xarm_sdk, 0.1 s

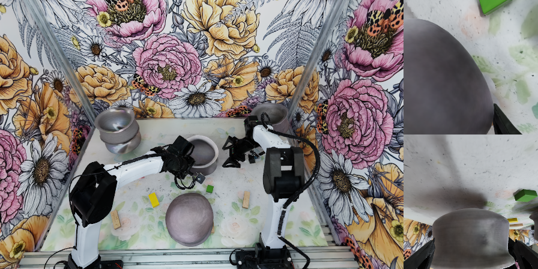R 400 -208 110, 9 63 -77, -99 13 0, 93. L 370 -42 74, 35 -34 -87, -64 59 -49, 48. Camera -121 -67 862, 66 -4 -75, -6 -100 0
right.set_servo_cartesian([399.7, -207.7, 110.5, -179.7, 39.4, -97.5])
right.set_gripper_position(850)
left.set_servo_cartesian([370.4, -41.6, 74.1, -150.9, -0.4, -133.1])
left.set_gripper_position(433)

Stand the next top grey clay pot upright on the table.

right.set_servo_cartesian([399.6, -207.7, 110.2, -179.9, 39.4, -97.6])
left.set_servo_cartesian([359.9, -29.2, 42.5, -156.1, -0.2, -132.6])
left.set_gripper_position(400)
